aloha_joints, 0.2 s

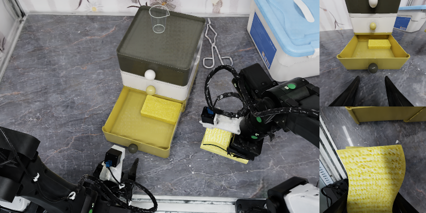R joints 27 62 46 -64 -8 -43, 152 -197 115, 6 19 -98, 95 -32 -1, 64. L joints -100 95 19 3 -71 -72, 122 84 52, 91 -27 -30, -29 -96 -1, 54. Camera -146 -26 773, 52 3 -85, 4 -100 -1
[-1.737, 1.663, 0.327, 0.048, -1.247, -1.258, 0.57, 0.468, 1.080, 0.796, -1.123, -0.137, -0.749, 0.67]

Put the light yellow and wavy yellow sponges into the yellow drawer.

[-1.737, 1.663, 0.327, 0.049, -1.247, -1.258, 0.58, 0.477, 1.089, 0.800, -1.111, -0.132, -0.737, 0.64]
